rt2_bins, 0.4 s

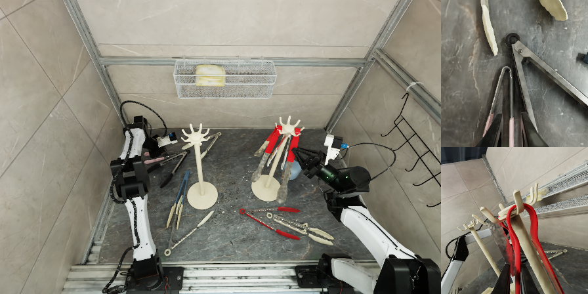R 320 -183 344, 62 75 22, 75 -50 -43, 12. L 530 341 65, 27 -39 -88, -93 -34 -13, 21. Camera -115 85 886, 64 -2 -77, -1 -100 1

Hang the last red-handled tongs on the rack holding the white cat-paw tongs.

0 120 119 127 128 128 128 223 128 128 128 128 128 128 198
